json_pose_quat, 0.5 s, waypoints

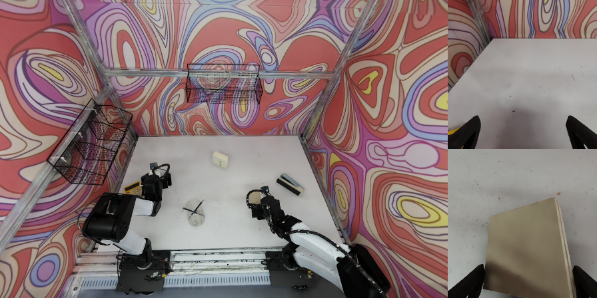R 237 -211 46, 72 11 -69, 17 -98 2, 91. L 379 326 88, 90 25 -35, 22 -97 -11, 91. Camera -142 -6 911, 65 -1 -76, 0 -100 2
{"right": {"position": [0.237, -0.211, 0.046], "rotation": [0.026, -0.915, -0.084, -0.393], "gripper": 0.091}, "left": {"position": [0.379, 0.326, 0.088], "rotation": [0.109, -0.818, -0.060, -0.561], "gripper": 0.091}}

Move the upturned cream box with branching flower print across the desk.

{"right": {"position": [0.240, -0.209, 0.050], "rotation": [0.033, -0.912, -0.079, -0.401]}}
